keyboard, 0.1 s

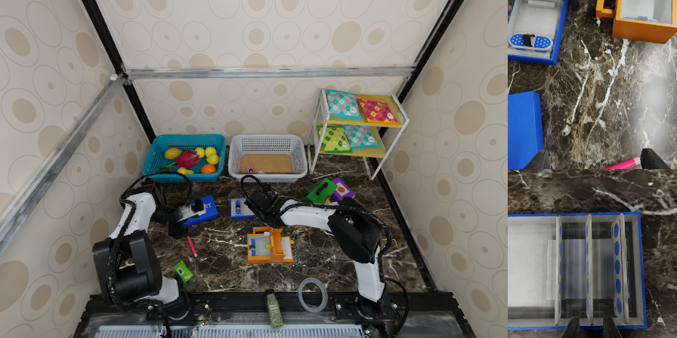R 53 841 456, -3 84 54, 100 -1 7, 19. L -203 745 359, 63 77 11, 19 -1 -98, 65. Camera 875, 0 77 64, 100 0 0

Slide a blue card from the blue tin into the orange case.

R> a2 r1 i1 x1
